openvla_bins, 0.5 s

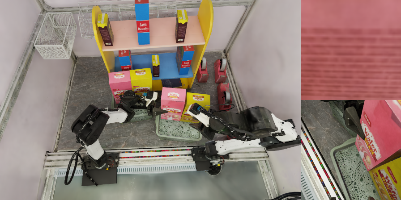R 178 91 690, -57 0 82, 49 -80 35, 32. L 78 27 852, 99 6 -14, -11 88 -46, 61. Camera 992, -2 -47 -88

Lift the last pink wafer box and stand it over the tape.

128 128 128 128 128 128 85 129 134 141 129 127 129 135
